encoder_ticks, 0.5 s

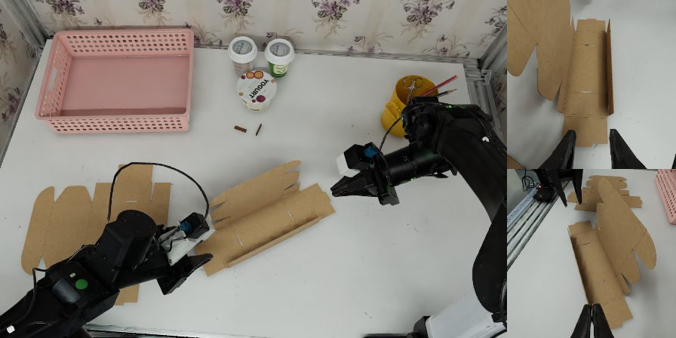R joints 0 101 72 -73 -54 -103, 272 -159 151, -13 82 -56, 99 15 -1, 0. L joints -40 53 22 -11 17 13, 178 91 97, 36 -67 -65, -87 -49 2, 31. Camera -24 -2 842, 44 0 -90, -1 -100 0
2047,3196,2864,1220,1429,881,0,1587,2654,2293,1921,2241,2196,31

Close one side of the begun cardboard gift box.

2047,3196,2864,1220,1429,881,0,1429,2882,2285,2229,2147,2112,30
